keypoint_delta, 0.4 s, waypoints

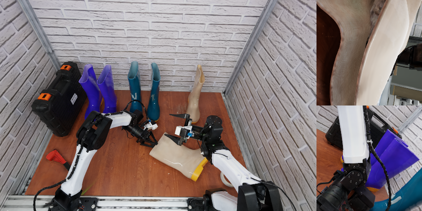R 74 610 392, -94 5 33, 22 -65 73, 90. L 4 826 404, 81 31 -49, 29 -95 -13, 52. Camera 868, 3 77 64, 100 -4 0

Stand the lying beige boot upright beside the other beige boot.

R500500500499503497501497503 L521496489500503505505494506
